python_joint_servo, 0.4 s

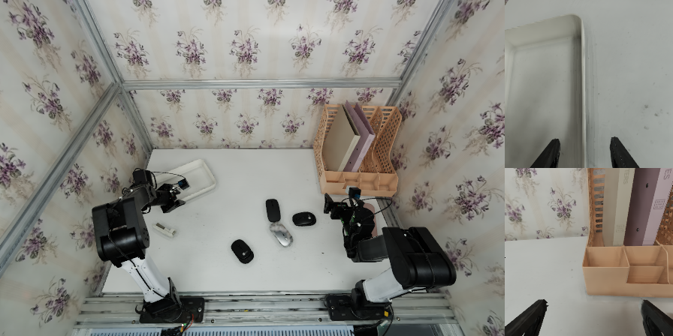R joints -1 90 12 65 -2 4, 366 -300 125, 98 3 -19, 1 -100 -7, 90. L joints 19 106 63 -25 34 77, 404 344 67, 49 -43 -76, -84 -48 -26, 46. Camera -127 49 895, 64 -1 -77, -1 -100 0
right.servo_j([-0.023, 1.564, 0.217, 1.141, -0.035, 0.064])
right.gripper.move(0.090)
left.servo_j([0.337, 1.853, 1.106, -0.428, 0.595, 1.353])
left.gripper.move(0.046)

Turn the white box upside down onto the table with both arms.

left.servo_j([0.345, 1.863, 1.124, -0.452, 0.634, 1.361])
left.gripper.move(0.045)
